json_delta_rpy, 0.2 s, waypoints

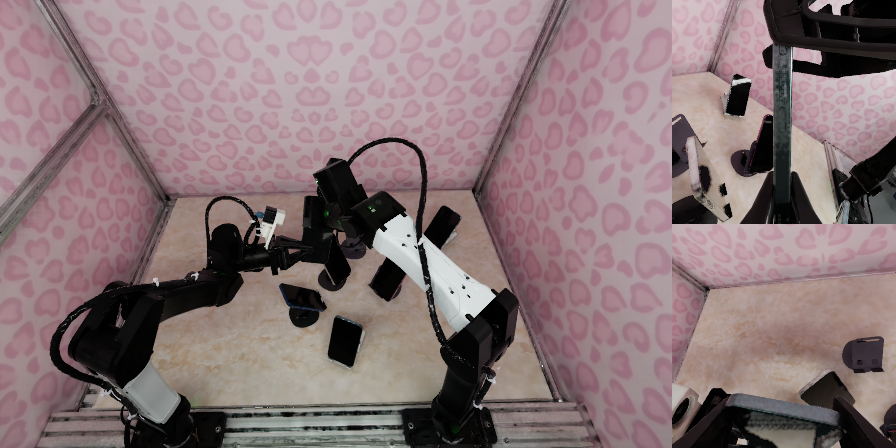R 392 -27 307, 65 36 -67, 18 -93 -32, 72. L 341 10 232, 18 -98 -1, -84 -16 51, 8. Camera -120 -64 882, 64 1 -77, -1 -100 -2

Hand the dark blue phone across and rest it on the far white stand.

{"right": {"position": {"x": 0.0, "y": -0.8, "z": 0.7}, "rotation": {"roll": 0.1, "pitch": -0.5, "yaw": -0.6}, "grip": 1.00}, "left": {"position": {"x": -0.9, "y": -0.1, "z": -2.7}, "rotation": {"roll": 0.4, "pitch": 0.0, "yaw": 0.0}, "grip": 0.00}}
